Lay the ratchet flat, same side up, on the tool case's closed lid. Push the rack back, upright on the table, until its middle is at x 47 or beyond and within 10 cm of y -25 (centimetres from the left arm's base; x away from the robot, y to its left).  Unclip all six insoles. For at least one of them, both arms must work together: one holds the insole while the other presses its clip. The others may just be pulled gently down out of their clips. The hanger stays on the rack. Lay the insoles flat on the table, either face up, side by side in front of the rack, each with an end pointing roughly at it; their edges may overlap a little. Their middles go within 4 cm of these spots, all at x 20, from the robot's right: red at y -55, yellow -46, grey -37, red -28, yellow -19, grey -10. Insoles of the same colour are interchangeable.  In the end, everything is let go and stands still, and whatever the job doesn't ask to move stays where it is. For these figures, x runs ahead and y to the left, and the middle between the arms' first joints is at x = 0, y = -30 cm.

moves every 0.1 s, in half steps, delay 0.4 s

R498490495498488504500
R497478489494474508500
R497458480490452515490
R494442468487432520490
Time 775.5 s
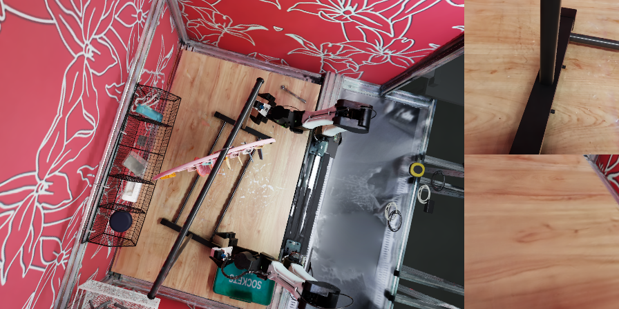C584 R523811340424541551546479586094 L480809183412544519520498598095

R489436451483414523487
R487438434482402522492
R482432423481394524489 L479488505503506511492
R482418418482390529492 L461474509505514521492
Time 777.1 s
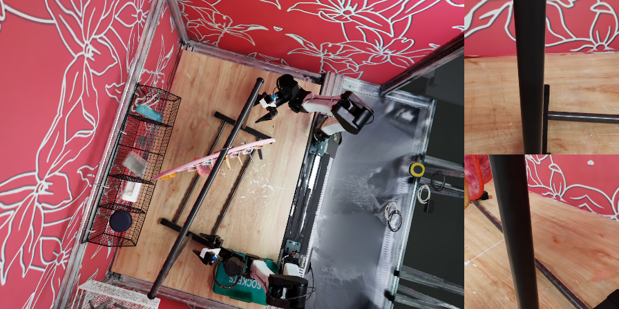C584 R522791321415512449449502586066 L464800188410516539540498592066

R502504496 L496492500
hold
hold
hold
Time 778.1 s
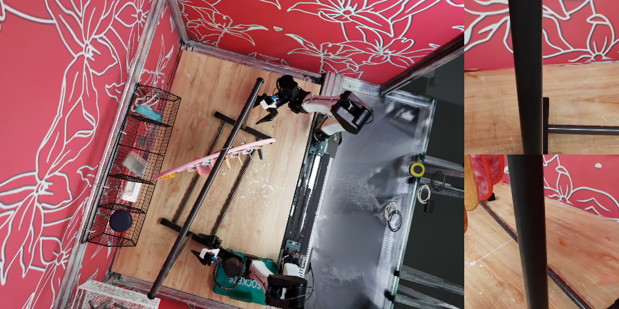C584 R522791319416511446446501584063 L462797188409512541541500591064

R469490507501510503487 L482524509500500491487
R482486509501506503483 L496524503500498491483
R487486504501502503489 L499522502500498491489
R490486502501500503486 L498520499499496493486
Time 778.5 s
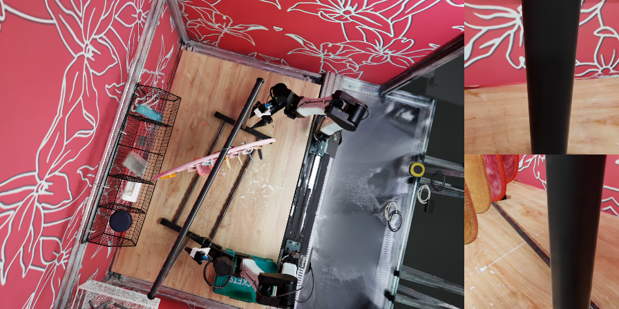C584 R515794311418513444444503583036 L451796190409509541541501591036

R491488500501498503491 L498520499499496493491
R487488500501498503494 L496520495499494493495
R482488500501498503494 L495520493499494493500
R474488502501496503494 L491520491499492493500
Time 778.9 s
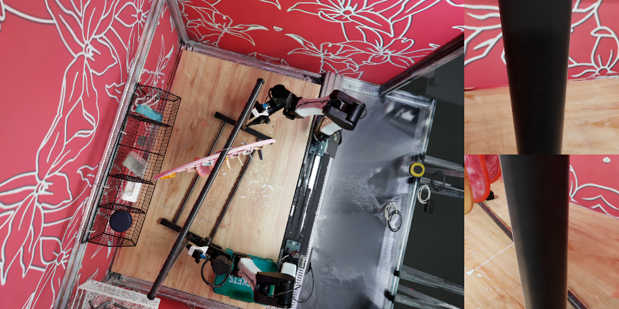C584 R514794312416513447447503585018 L451797191410510543543501590016

R469488504501494503504 L490520488499492493500
R457488505499494502500 L488520489499492493506
R450488505499492502500 L487520486499490493500
R440488507499490502500 L483520484499490493500
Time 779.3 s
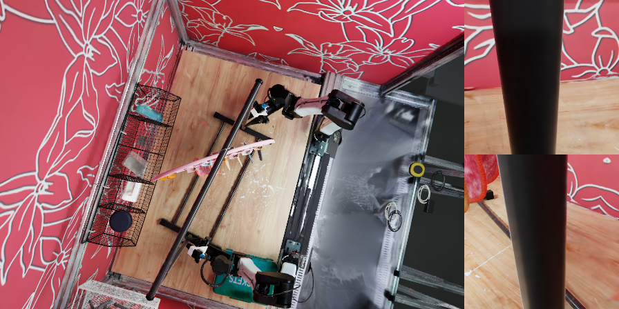C584 R512794312417513447446502584017 L450797191410510541542500591015

R433488508499490502500 L482520484499488493500
R426488508497490501500 L480520483499488493500
R424490508497490501500 L480520483499488493500
R424490508498490499500 L480520483497488492500
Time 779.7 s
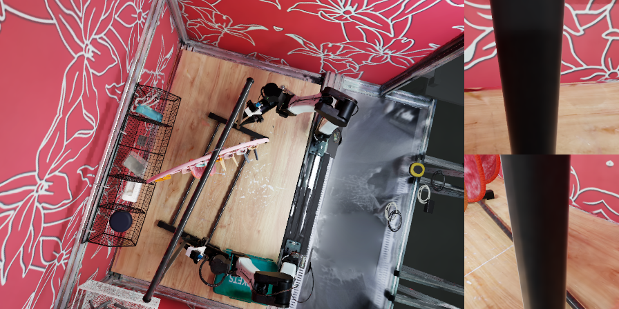C584 R505794313419513443443501582017 L448797189408510537538500593015

R427490507496490498500 L481520485499488493500
R435492507496490498500 L482520486499488493500
R440492507496492498500 L486520488499490493500
R452492506496494495500 L489520490499492493500
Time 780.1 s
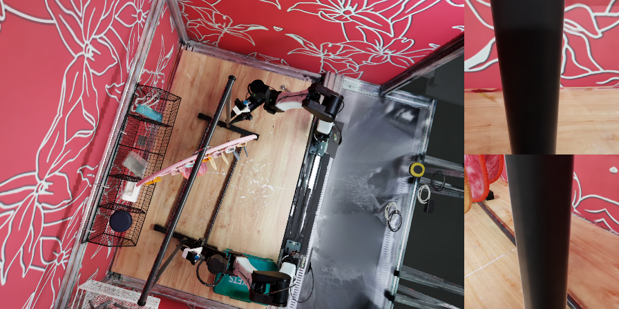C584 R493794314423512438437500578017 L444797187405510531531500595015

R459492506496494495500 L491522491499492493500
R469492507496496495500 L494520495499494493500
R477494506496498495500 L496520495499496493500
R486494506496500495500 L499520497499496493500
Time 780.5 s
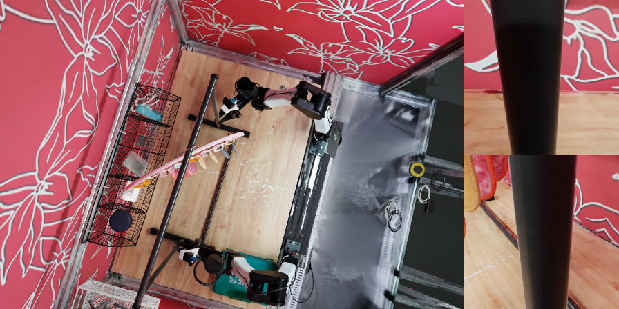C584 R483794314426512433433499574017 L441797185404510526526500597015

R490494506496500495500 L501522498499498493500
R493494505496502495500 L501522498499498493500
R495494506496502495500 L501520498499498493500
R495494504496502495539 L501520498499498493540
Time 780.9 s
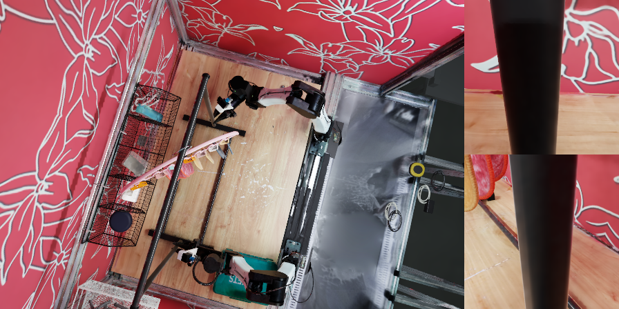C584 R479794315428512432431499573017 L440797184403510524524500597015

R495494504496502495539 L501520498499498493540
R495496504497502496523 L502512501500500496525
R500500504 L503494504
R501502503 L501484503502502505500
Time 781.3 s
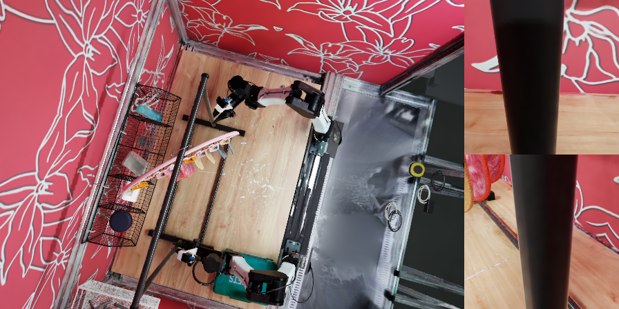C584 R479794315428512432431501573032 L439798184403511523523500597030

L501484503502502505500
L501484503502502505500
L501484503
R520496522 L524482497
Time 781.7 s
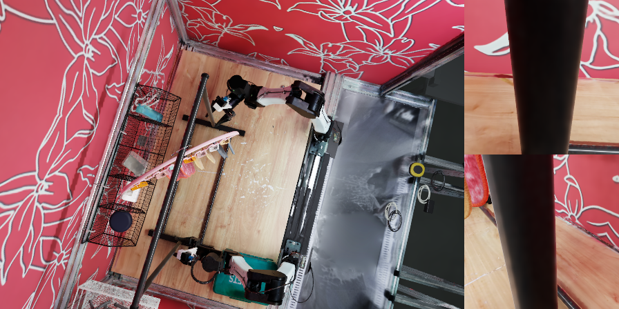C584 R478793315428512431431504573054 L440801183404516522522500598055

R540494541 L549480492
R582498563503508490500 L597480487498502495500
R619498587504516479500 L627472485496502487500
R643504581505528460500 L641472495490504463500
R649520564506534445500 L639490503484504440500
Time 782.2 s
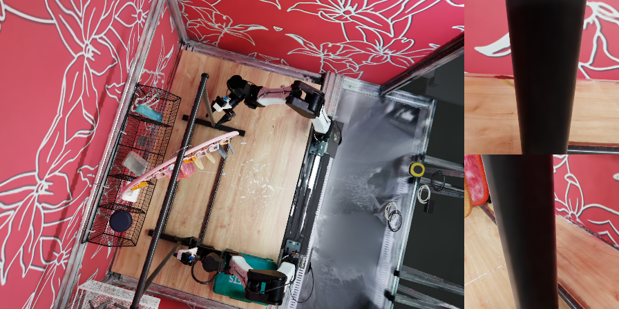C584 R479794316428512431431504573054 L442802183404516522522500598055

R650548545504540428500 L634526511478502416500
R651574539501546417500 L636572512471502395500
R654586538499550411500 L638596509469500382500
R658588542500552410500 L650594502467498377500
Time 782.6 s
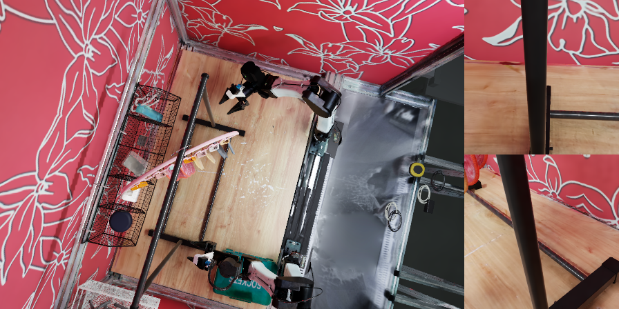C584 R497791332421524444444510583054 L461789181405521522523500597055

R661582541500554410500 L666576497466496379500
R662578540500554410500 L674560492466496383500
R665576539500554410500 L672554486465496389500
R667572538498554409500 L667558479465494394500
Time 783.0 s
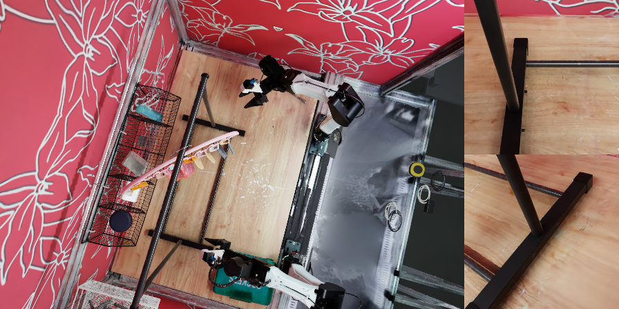C584 R517797339424554464473523593054 L476791187421557523528500596055

R667566540500556410500 L644550476469494412500
R667556542502556411500 L618532474474494428500
R660544543505556417500 L583518476484494453500
R653538544506554420500 L556510480489496469500
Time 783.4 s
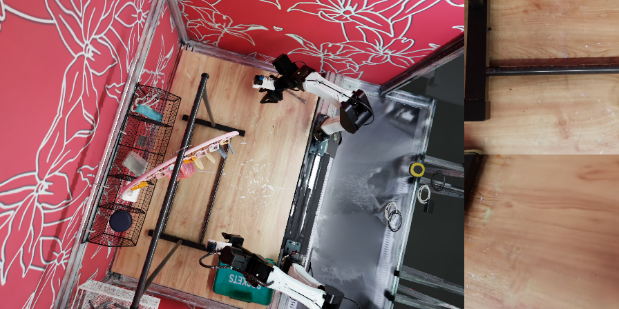C584 R539806347445582484508525597054 L494794191457589515529498596055

R626530535503544434500 L540506485492498480500
R602526526501534446500 L531504489494498486500
R568514513501522464500 L525502491495498488500
R543506504500514478500 L522500493497500489500
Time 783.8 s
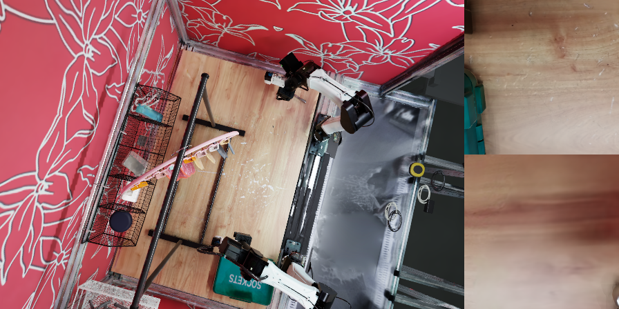C584 R561813353478598496541513590054 L505797189479598506527500596055

R525502500499508488500 L517500493496500491500
R517502498497506492500 L512500495498500495500
R515502497497504494500 L506502497
R513502496497504494500
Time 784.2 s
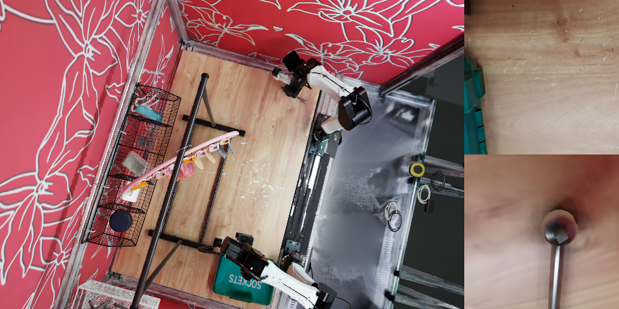C584 R571816357498600500554502584054 L508798188483598504527500596055

R511500497496504495500
R508500497
R504500500
hold
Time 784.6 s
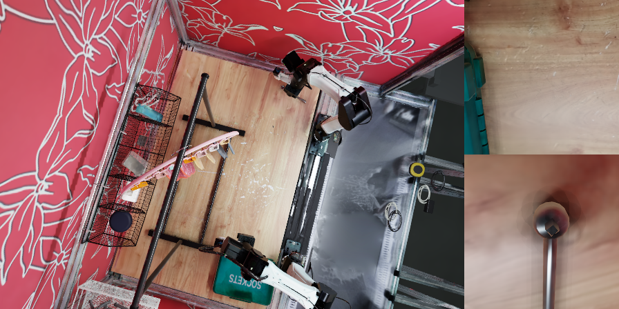C584 R572816357499600499555501583054 L509798187485599504527501596055

hold
hold
hold
R495524506502498501485
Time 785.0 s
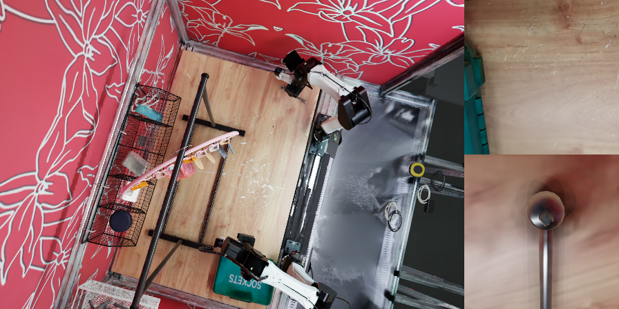C584 R573816357501600498556501583054 L509798187485599504527500596055

R490550511500498500485
R491562509500498500490
R495564504
R497548501
R496538503
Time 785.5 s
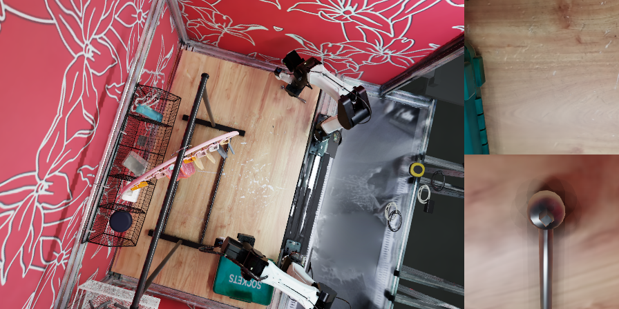C584 R573818357501600498556501583041 L509798187485599504527500596055

R496526503
R498520499
R501512498
R503512495
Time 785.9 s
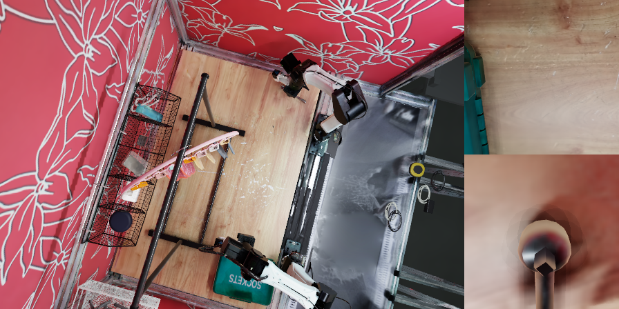C584 R572826358501600497556502583039 L509798187485599504527500596055

R505512491
R505512491
R504508493
R501504498
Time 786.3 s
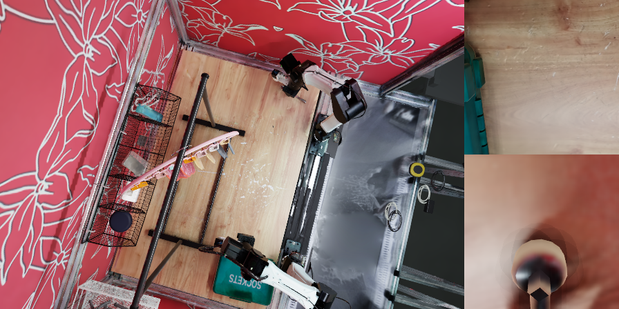C584 R571827359500600498556501583039 L509798188485599504527500596055

hold
R502502496
R502502496
R502502496
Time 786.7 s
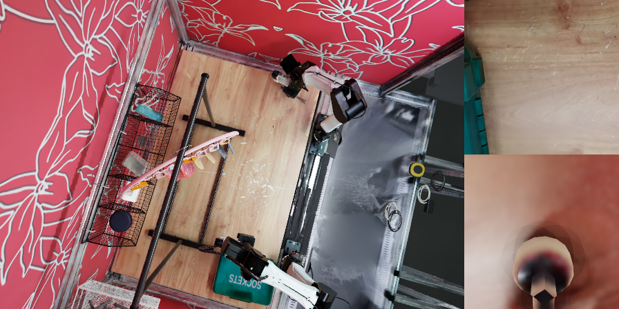C584 R572828358501600498556501583039 L509798187485599504527500596055

R502502496
R502502496
R502502496
R502502496
R502502496
R502502496500500500462
R502502496500500500462
R500502496500500500484
R500498496497500501493
R500498496497500501493
R500498496497502501493
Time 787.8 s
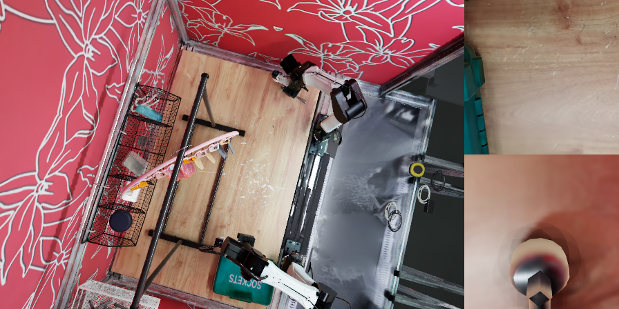C584 R572828359501600499556500583008 L509798187485599504527500596055

R498470490
R497442485
R483420437498500499493
R464404400
R447420359
R451450339501506503493
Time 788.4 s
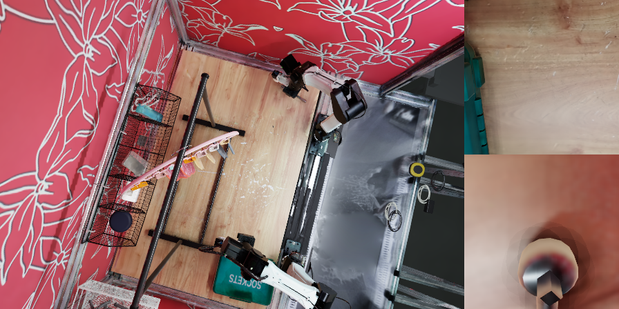C584 R573827357502600497556501583008 L509798187485599504527500596055

R461478328496512498493
R464486328495518497493
R456484335497522501493
R450482336500524504493
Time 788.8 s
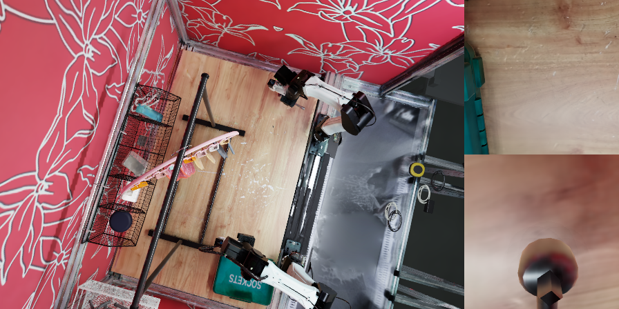C584 R564816339500600501548499588008 L509798187485599504527500596055

R446480336500526504493
R439480337499526506493
R429476334498526508493
R428476331497524510493
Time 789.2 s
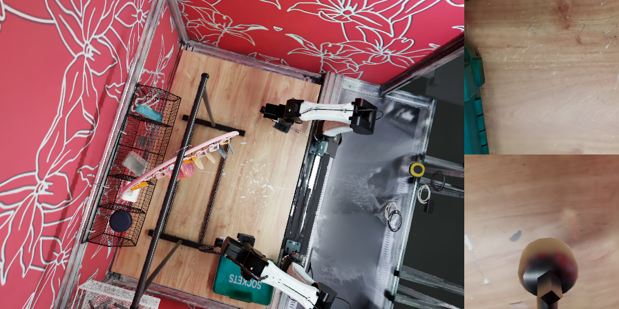C584 R559817310504600500543498590008 L509798187485599504527500596055

R427476329495522509493
R430478328495520509493
R432482327496518507493
R439486328497516505493
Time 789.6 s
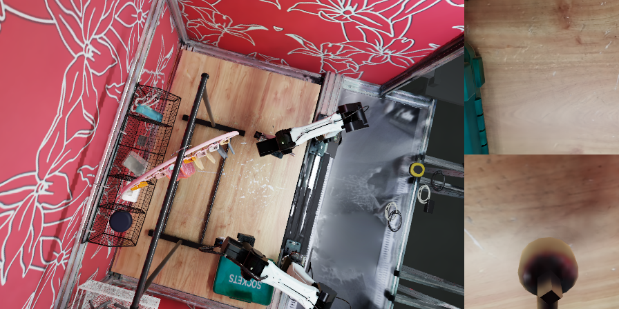C584 R551817283506600502544496590008 L509798187485599504527500596055

R453516360496514503493
R468544393497514501493
R486548445500512500493
R487536468499510502493
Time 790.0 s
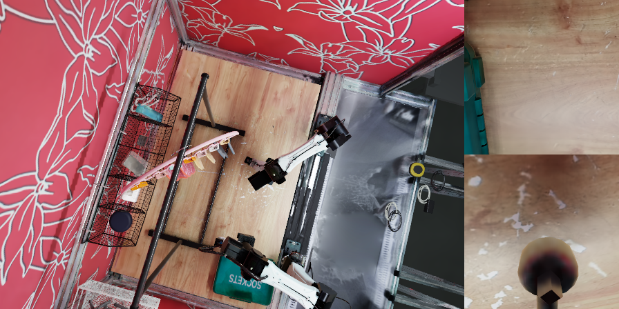C584 R540818255503600502546497589008 L509798187485599504527500596055

R485508476495508506493
R486496479494506508493
R492496485495504504493
R495496488
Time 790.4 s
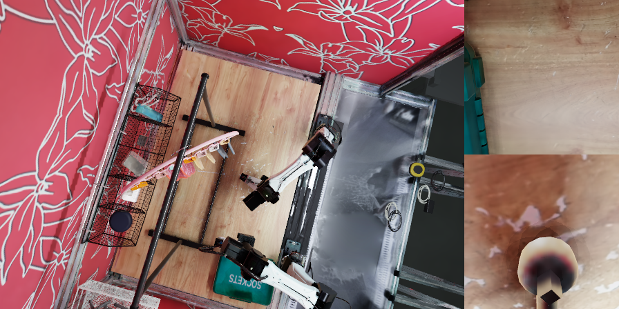C584 R537827244505600503548494587008 L509798187485599504527500596055

R498494490499502502521
R498494490499502502521
R497494489498502504517
R498496490
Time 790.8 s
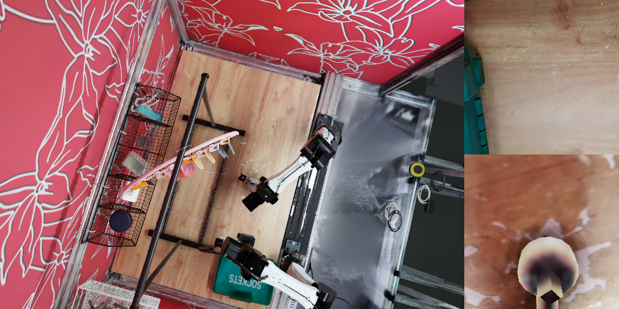C584 R536828242503600501550497587008 L509798187485599504527500596055

R497496492
R498496495
R497466501501500503513
R495438504500498504513
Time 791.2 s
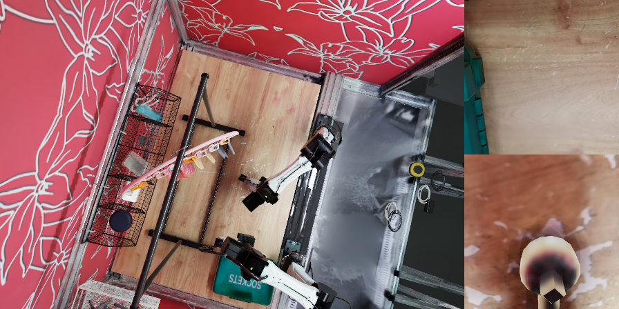C584 R536828242502600501550498587028 L509798187485599504527500596055

R486414540500484530515
R475398577501470555509
R468396609503458576513 L511506522499502497500
R449402615504450588509 L521512542497506496500
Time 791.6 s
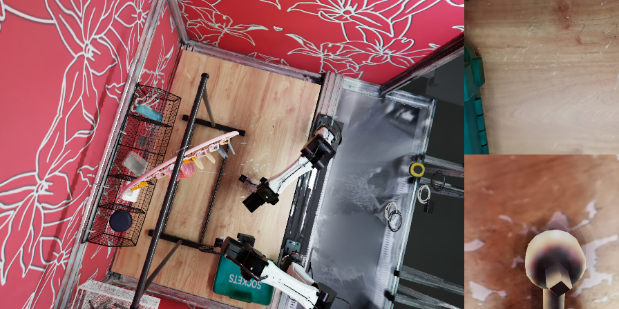C584 R536826241503600501550498586040 L509798187485599504527500596055

R429414614505448595514 L539526581495510493500
R422418610505448598509 L549538605495512488500
R420412605506446600513 L555548624493510487495
R421402599506444605509 L553546632494508490495
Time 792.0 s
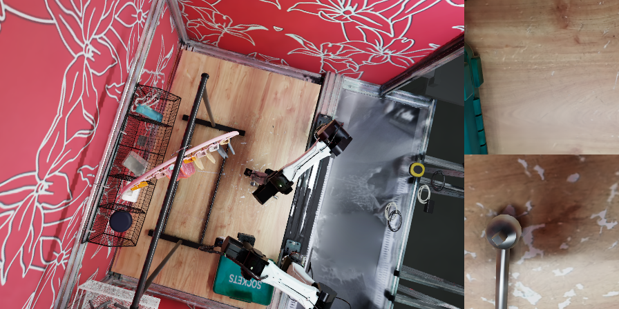C584 R538814255478597499535509593057 L511798190485599504530500596055

R421394594507442607514 L548538640496506491495
R428388586507436607509 L545532648499506493500
R433384576510434607513 L543532642501504494500
R441378566511432608508 L548532633500504491500
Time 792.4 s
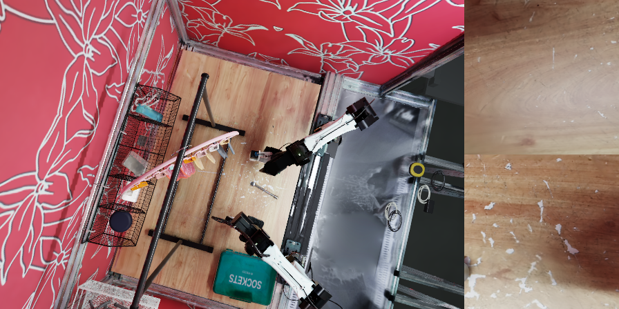C584 R532807277442581491509517598074 L522806208494600500543502590051

R456386536512436594508 L537526603499502493500
R469392516511442583500 L525518578498500495500
R484412487512454563500 L513510540
R493432478510466546500 L501504519
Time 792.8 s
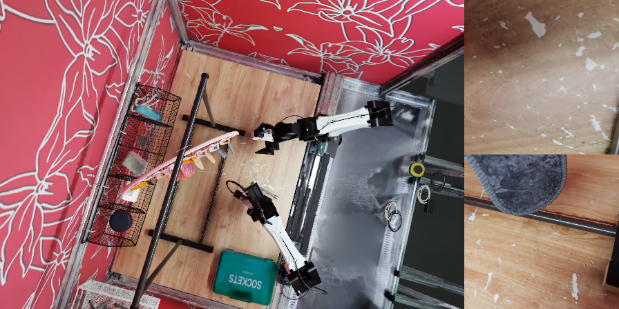C584 R524800297418553478485516598090 L531812231498600499551502586049

R499448481508478531500 L500504504498494499500
R500462491507486522500 L498502504
R499472497507492517500 L498504504
R499474502505496516500 L498504504
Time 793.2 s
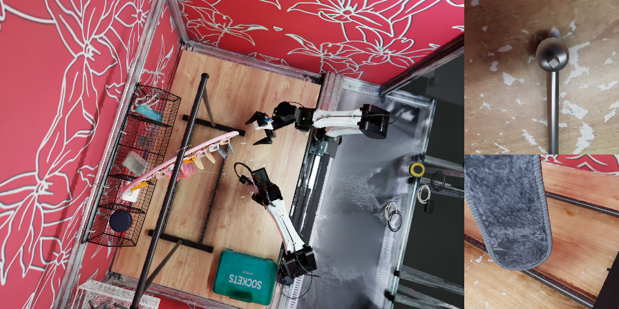C584 R520792300413530462463508593093 L535814240500600499553500585049

R499478502504498513500 L498502504
R499486502504498509500
R502492501
hold
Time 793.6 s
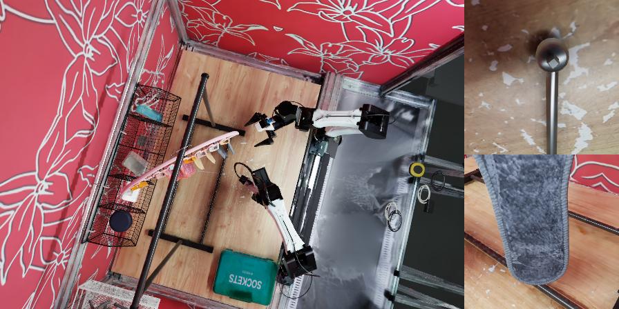C584 R520789299413526458458504591093 L535814240500600499552500586049

hold
hold
hold
hold
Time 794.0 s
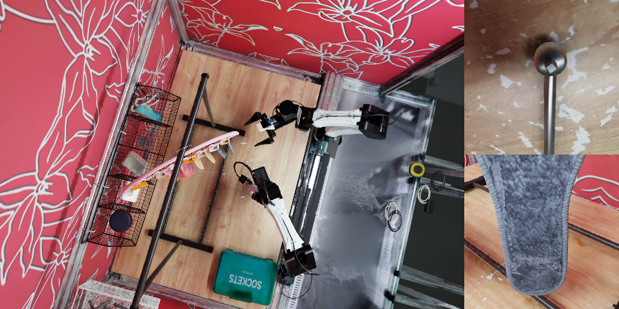C584 R519787299412523457457501590093 L535814241501600499551501586049

R500504500
R500504500
R481504488497502505500
R463504476494500512500
